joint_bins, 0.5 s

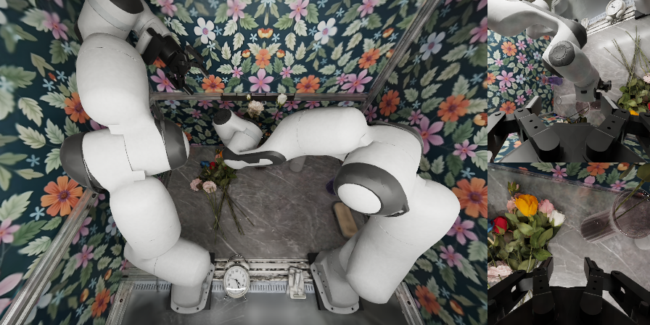R joints 49 16 -3 -111 -23 129 9, 481 102 240, 28 -17 -94, 7 -98 19, 46. L joints -19 13 40 -67 -50 50 142, 492 240 604, -31 -64 -70, 0 74 -68, 85. Camera -91 84 916, 61 0 -79, 0 -100 0

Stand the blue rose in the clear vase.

123 159 141 157 200 115 62 138 128 128 128 128 128 128 128 255
